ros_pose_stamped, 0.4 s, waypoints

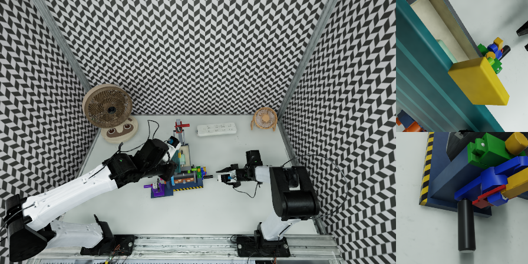R 279 -152 62, 18 85 -50, 86 11 49, 33. L 243 44 229, 49 -42 -76, -58 -81 7, 0. Camera -114 -60 871, 64 1 -77, 1 -100 -1
right_pose: {position: {x: 0.2794, y: -0.1519, z: 0.0620}, orientation: {x: -0.477, y: -0.721, z: -0.466, w: 0.187}}
right_gripper: {position: 0.0327}
left_pose: {position: {x: 0.2433, y: 0.0441, z: 0.2292}, orientation: {x: 0.897, y: -0.277, z: 0.315, w: 0.139}}
left_gripper: {position: 0.0000}

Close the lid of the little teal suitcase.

right_gripper: {position: 0.0331}
left_pose: {position: {x: 0.2713, y: 0.0114, z: 0.2157}, orientation: {x: 0.895, y: -0.257, z: 0.333, w: 0.146}}
